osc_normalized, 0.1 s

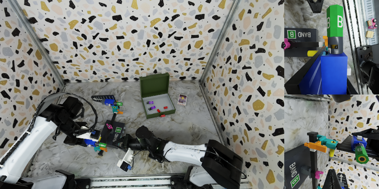R 154 71 181, 14 94 -30, -2 30 95, 0. L 156 202 219, -8 -28 -96, -98 21 2, 32. Camera -119 -55 884, 64 -2 -77, -3 -100 0

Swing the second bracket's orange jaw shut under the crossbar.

[0.000, 0.000, 0.000, 0.000, 0.000, 0.000, 1.00, 0.003, 0.000, 0.002, 0.000, 0.000, 0.000, 1.00]
